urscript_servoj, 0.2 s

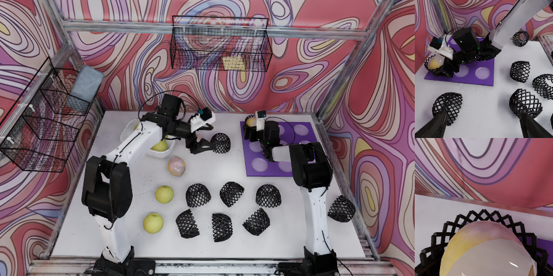R joints 9 140 85 35 -5 0, 627 -188 43, 91 22 -35, 24 -97 0, 89. L joints -19 108 93 -36 54 45, 398 28 234, 10 -89 -45, -99 -12 1, 84. Camera -121 54 886, 62 -2 -78, 1 -100 3
servoj([0.1624, 2.4487, 1.4775, 0.6181, -0.0821, -0.0050]) # right
rq_move(18) # right
servoj([-0.3233, 1.8901, 1.6176, -0.6266, 0.9481, 0.7895]) # left
rq_move(31) # left

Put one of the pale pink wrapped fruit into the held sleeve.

servoj([0.1708, 2.4800, 1.4931, 0.6877, -0.0095, 0.0202]) # right
rq_move(46) # right
servoj([-0.3227, 1.8982, 1.6180, -0.6294, 0.9521, 0.7889]) # left
rq_move(32) # left
